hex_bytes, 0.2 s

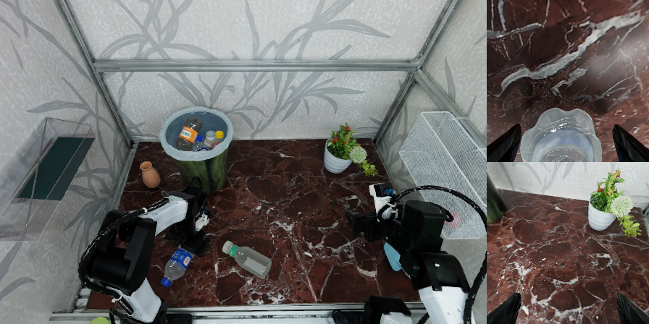R 339 649 360, -19 54 82, 97 0 23, 90. L -180 858 335, -5 99 -12, 89 -1 -46, 90. Camera 886, 0 77 64, 100 0 0

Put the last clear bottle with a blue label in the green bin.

8008008008008008000007FD8028177F88047FF290
